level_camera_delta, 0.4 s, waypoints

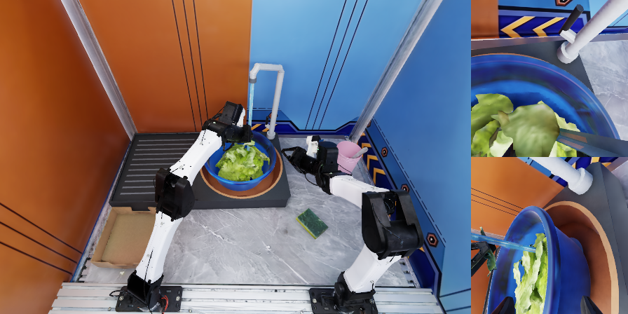R 209 691 598, -57 36 74, 58 82 4, 51. L 43 662 678, 45 69 56, 89 -35 -28, 43. Camera 860, 0 76 65, 100 0 0

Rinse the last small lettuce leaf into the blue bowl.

R500500500500500500501 L509496510503498497498
